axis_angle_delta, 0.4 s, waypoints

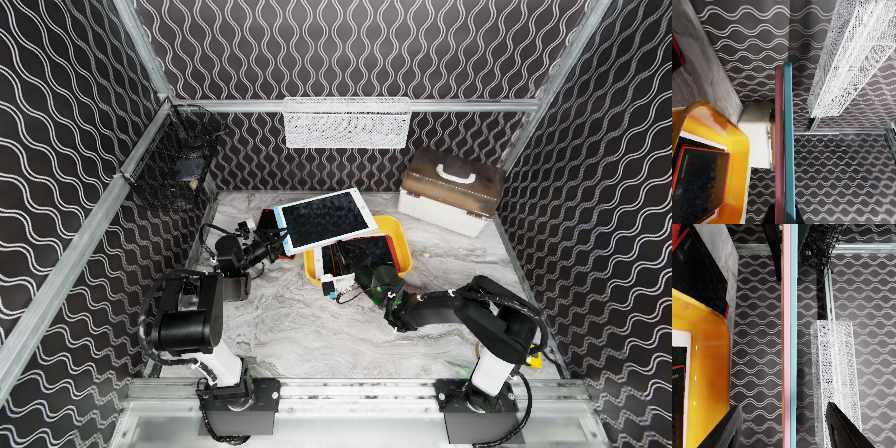R 335 46 192, 80 60 0, 0 0 100, 59. L 397 205 195, 67 -74 -1, 2 0 100, 10. Camera -119 58 882, 62 0 -78, 1 -100 0

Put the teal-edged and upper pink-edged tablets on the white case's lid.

right position: 2.9 1.9 0.1; rotation: -0.47 0.08 0.88 2.3; gripper: 5.0
left rotation: -0.70 0.71 0.01 0.2; gripper: 0.0
